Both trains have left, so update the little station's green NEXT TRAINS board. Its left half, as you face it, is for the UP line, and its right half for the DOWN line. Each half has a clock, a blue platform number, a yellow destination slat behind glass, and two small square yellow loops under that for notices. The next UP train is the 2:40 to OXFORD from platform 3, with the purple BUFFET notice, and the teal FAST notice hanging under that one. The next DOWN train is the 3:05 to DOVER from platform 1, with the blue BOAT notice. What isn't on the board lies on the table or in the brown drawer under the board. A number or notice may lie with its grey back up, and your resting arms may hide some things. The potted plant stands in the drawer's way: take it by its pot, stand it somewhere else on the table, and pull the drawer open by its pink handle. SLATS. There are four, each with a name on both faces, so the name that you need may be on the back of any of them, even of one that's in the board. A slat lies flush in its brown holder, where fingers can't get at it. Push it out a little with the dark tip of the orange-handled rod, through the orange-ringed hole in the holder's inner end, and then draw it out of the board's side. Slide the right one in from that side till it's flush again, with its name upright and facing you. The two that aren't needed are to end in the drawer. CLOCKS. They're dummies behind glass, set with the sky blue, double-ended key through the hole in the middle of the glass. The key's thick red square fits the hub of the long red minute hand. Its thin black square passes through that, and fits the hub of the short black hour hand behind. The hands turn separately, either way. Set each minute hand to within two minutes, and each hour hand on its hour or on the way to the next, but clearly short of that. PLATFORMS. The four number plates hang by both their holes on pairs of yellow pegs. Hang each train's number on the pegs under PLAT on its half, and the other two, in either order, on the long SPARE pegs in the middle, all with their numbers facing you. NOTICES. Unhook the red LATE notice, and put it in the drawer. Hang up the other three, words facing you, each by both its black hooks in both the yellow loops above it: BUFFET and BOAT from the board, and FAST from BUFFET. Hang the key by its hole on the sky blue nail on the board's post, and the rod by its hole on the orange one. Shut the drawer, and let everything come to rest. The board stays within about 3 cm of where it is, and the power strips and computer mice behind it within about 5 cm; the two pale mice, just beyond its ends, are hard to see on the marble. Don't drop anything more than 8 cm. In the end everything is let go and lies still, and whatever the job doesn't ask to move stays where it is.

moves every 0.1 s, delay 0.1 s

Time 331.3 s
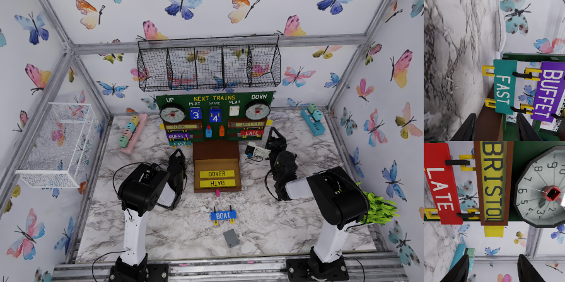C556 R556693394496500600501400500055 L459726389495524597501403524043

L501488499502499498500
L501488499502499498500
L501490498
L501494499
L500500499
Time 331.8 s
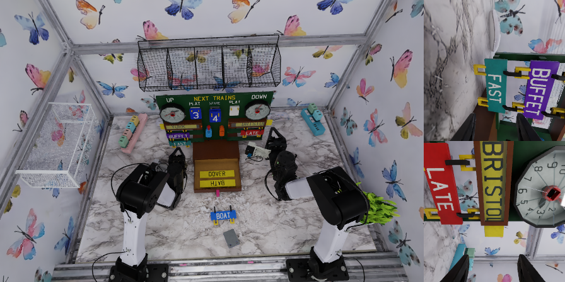C556 R556693394496500600501400500055 L459722389494521598500402521043

L499503499
L499503499
L500503499
L500503500
hold
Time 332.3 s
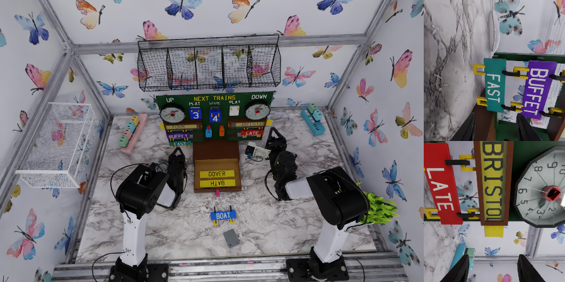C556 R556693394496500600501400500055 L459722389494521598499402521043

hold
hold
R494504496495499501500 L491488502502503499504
R488507492489498501500 L482476503504507498500
R483509488484497502500 L477465504507510497500
R481508486482498502500 L475458505509512497505
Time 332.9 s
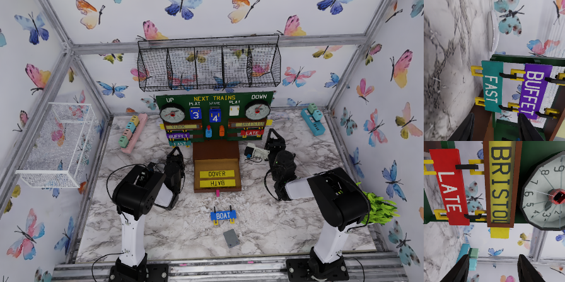C556 R555695393496504600501400504055 L458721389496521598498402521047

R482512486481499502500 L481459504510515499505
R484517487480500501500 L487461503509517500500
R485519486479500501493 L488461503510518502500
R486518485478500501493 L488460502511518503500
R486514486479500501500 L488462502510517504500
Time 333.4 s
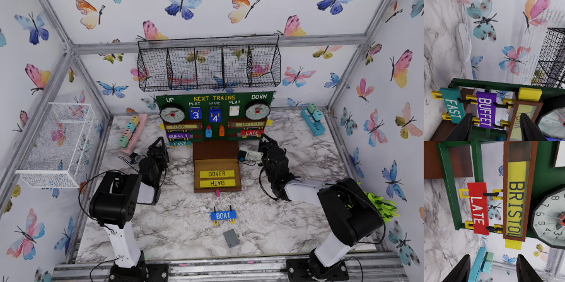C556 R546698387490527596503404527050 L443704391507509599495401510051

R483515483477499502500 L497470512508515504500
R480518479474499502500 L506475522507513504500
R478521476471498502495 L513483522506510504500
R476522473470498501495 L513495516503507503500
R477523471469498501495 L509509509499505503500
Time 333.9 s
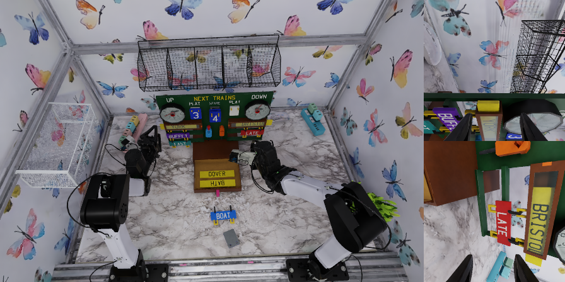C556 R538702382487551585504414552045 L440691397519499598497400499051

R476527469467497501500 L506512507498504503500
R477532468465497501500 L504508506499503503500
R477537466464496500500 L504505505500502502500
R478536463464496500500 L504505505500502502500
R477533462464496500500 L503505505501502502500
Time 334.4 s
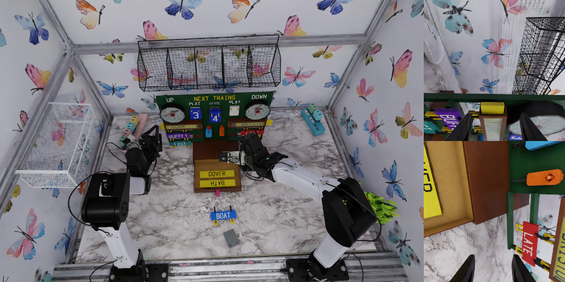C556 R527706375483575564504436576042 L441693398520501598498400501051

R476530462465496501500 L502504504
R476529462465496501500 L502501502
R479527461466496501500 L502496500
R482525463469496500500 L501494500
R486521465473496500500 L500495500
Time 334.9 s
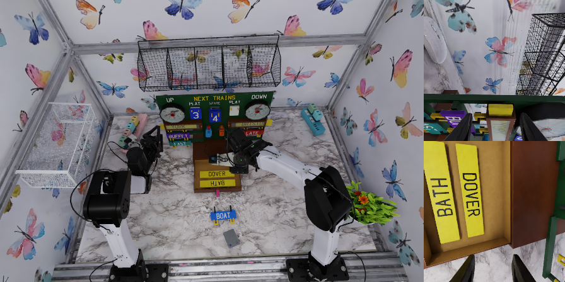C556 R517713368479592534502465594042 L442695399522502597499400502051

R492515471479497499500 L499496500
R494513474482497499500 L499496500
R494511477484498499500 L500498500
R493511479484497500500
R493511479485497500500
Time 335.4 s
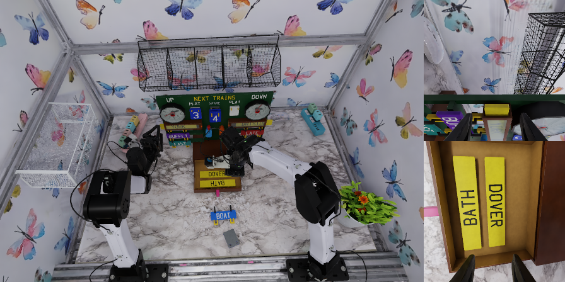C556 R513716362477596517500483598042 L442694399522500597500400500051

R494511480485497499500
R494510480486498499500
R493509480486498499500
R496508481488498499500
R499507483490498499500
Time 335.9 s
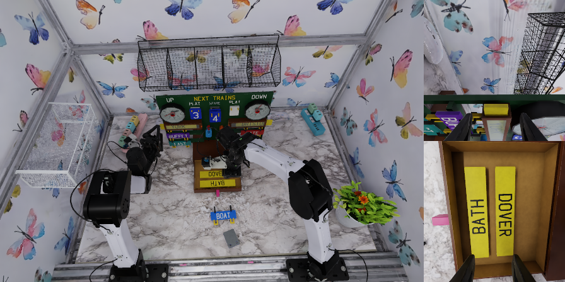C556 R509718360476597508499492600042 L442694399522500597500400500051

R501507485492498499500
R501506487493498499500
R501506487493498499500
R502506487493498498500
R501506489494499498500
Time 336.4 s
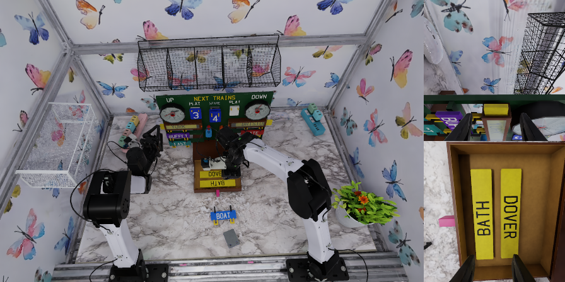C556 R509718359476597504498495600042 L442694399522500597500400500051

R501504493496499499500
R500501496
hold
hold
hold
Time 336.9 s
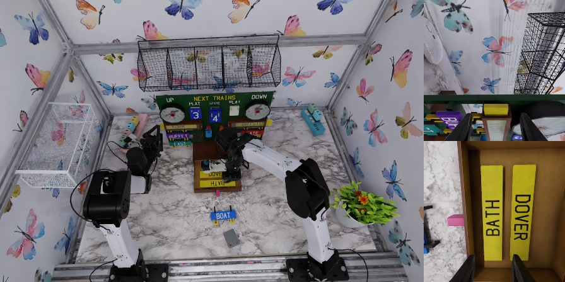C556 R510720356477597499497500600042 L442694399522500597500400500051

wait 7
L500500502
L500500504
L501500505
L501503506
L502505507
L503506508
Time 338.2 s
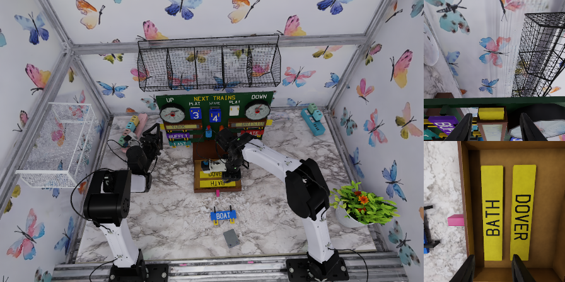C556 R510720356477597499497500600042 L442693400522498597500400498051

L503505509
L503506509
L502507506497500500500
L501508503497500500500
L501508501496499500500
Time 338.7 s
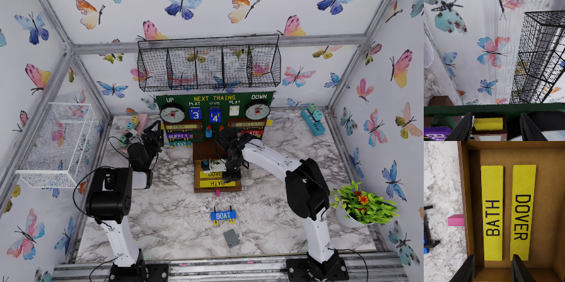C556 R510720356477597499497500600042 L443692403523497597500400497051

L501508501497499500500
L501507501497500500500
L500506500
L500505500
L500504500
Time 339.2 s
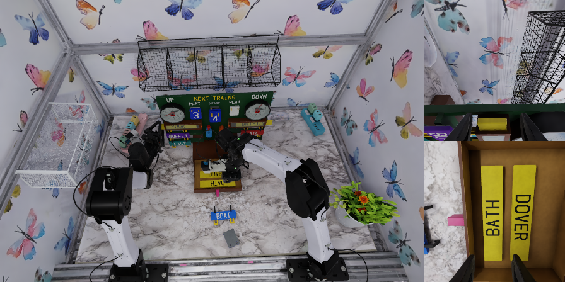C556 R510720356477597499497500600042 L443693403523499597500400499051

L500503500
hold
hold
hold
hold
